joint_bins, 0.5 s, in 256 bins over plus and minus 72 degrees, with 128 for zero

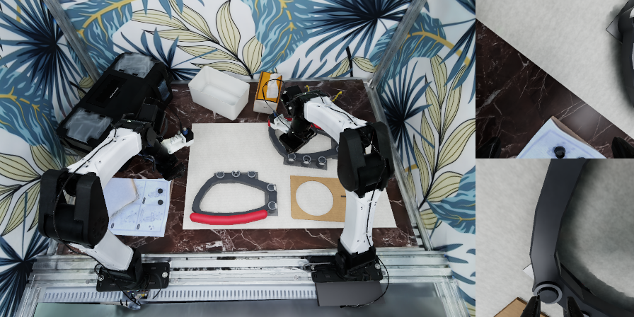R joints 16 117 92 -62 0 -23, 382 -193 65, 1 2 -100, 64 -77 -1, 23. L joints -13 94 67 -51 10 40, 321 203 97, 15 -22 -96, -81 -59 1, 92. Camera -114 6 887, 49 -1 -87, -4 -100 -1

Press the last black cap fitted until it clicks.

128 128 127 129 128 128 64 128 128 128 128 128 128 254
